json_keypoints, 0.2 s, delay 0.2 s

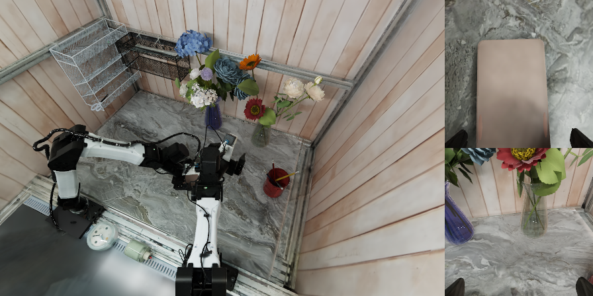R 369 -238 242, 94 -9 -32, -11 -99 -6, 94. L 282 -92 42, 16 -52 -84, -95 -31 1, 88. Camera -42 -363 860, 54 21 -82, 38 -93 1
{"right": {"points": [255.8, -227.6, 280.6, 375.2, -181.5, 245.1, 362.5, -294.4, 238.0]}, "left": {"points": [263.0, -29.1, 142.0, 230.4, -108.5, 42.2, 333.6, -75.3, 40.9]}}

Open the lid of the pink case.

{"right": {"points": [255.8, -227.6, 280.6, 375.2, -181.5, 245.2, 362.5, -294.4, 238.1]}, "left": {"points": [267.6, -39.0, 130.3, 239.4, -120.1, 30.6, 341.0, -84.4, 31.0]}}
